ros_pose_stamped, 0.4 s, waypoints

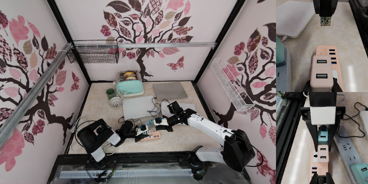R 174 -71 135, -12 73 -68, 99 14 -2, 13. L 167 -2 56, 14 -91 -39, -99 -15 0, 26. Camera -123 63 877, 64 -1 -77, -2 -100 -1
right_pose: {position: {x: 0.1736, y: -0.0714, z: 0.1349}, orientation: {x: -0.601, y: -0.691, z: -0.257, w: 0.309}}
right_gripper: {position: 0.0134}
left_pose: {position: {x: 0.1668, y: -0.0019, z: 0.0560}, orientation: {x: 0.632, y: -0.545, z: 0.419, w: 0.358}}
left_gripper: {position: 0.0260}

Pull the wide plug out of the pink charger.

right_pose: {position: {x: 0.1756, y: -0.0713, z: 0.1397}, orientation: {x: -0.597, y: -0.691, z: -0.262, w: 0.310}}
right_gripper: {position: 0.0078}
left_pose: {position: {x: 0.1648, y: -0.0027, z: 0.0578}, orientation: {x: 0.625, y: -0.549, z: 0.419, w: 0.363}}
left_gripper: {position: 0.0210}
